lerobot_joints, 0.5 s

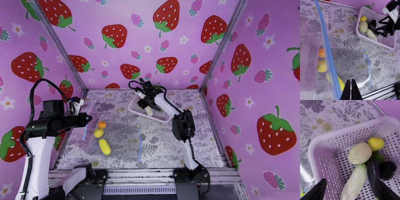R joints 30 124 113 -46 -7 -18, 468 -15 160, 41 37 -84, 75 -66 7, 80. L joints 7 59 79 -73 25 0, 239 264 318, 59 -36 -72, -14 -93 34, 3. Camera -110 -59 900, 63 -1 -78, -1 -100 0
{"right_j1.pos": 30.1, "right_j2.pos": 123.9, "right_j3.pos": 113.0, "right_j4.pos": -46.4, "right_j5.pos": -7.2, "right_j6.pos": -18.2, "right_grip.pos": 86, "left_j1.pos": 6.8, "left_j2.pos": 58.9, "left_j3.pos": 79.1, "left_j4.pos": -72.6, "left_j5.pos": 25.0, "left_j6.pos": -0.3, "left_grip.pos": 3}

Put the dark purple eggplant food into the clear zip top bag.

{"right_j1.pos": 14.2, "right_j2.pos": 127.6, "right_j3.pos": 125.6, "right_j4.pos": -72.0, "right_j5.pos": -12.1, "right_j6.pos": -36.3, "right_grip.pos": 87, "left_j1.pos": 6.8, "left_j2.pos": 58.9, "left_j3.pos": 79.1, "left_j4.pos": -72.6, "left_j5.pos": 25.0, "left_j6.pos": -0.3, "left_grip.pos": 0}
